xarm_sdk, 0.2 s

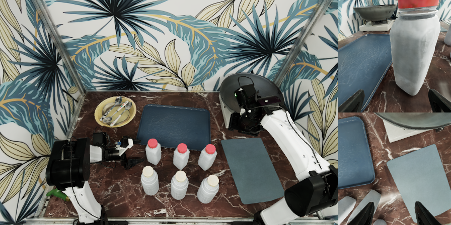R 337 -241 215, 30 -8 -95, -26 -97 0, 58. L 313 182 62, 24 -95 -21, -97 -23 -7, 91. Camera -97 51 884, 61 -1 -79, 0 -100 1
right.set_servo_cartesian([336.9, -241.1, 214.9, -179.8, -18.2, -15.1])
right.set_gripper_position(544)
left.set_servo_cartesian([313.4, 181.6, 61.7, -161.2, -77.4, -95.0])
left.set_gripper_position(850)

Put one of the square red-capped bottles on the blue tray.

right.set_servo_cartesian([332.9, -240.1, 214.7, -180.2, -17.2, -15.3])
right.set_gripper_position(543)
left.set_servo_cartesian([308.6, 178.7, 66.2, -165.7, -79.9, -92.0])
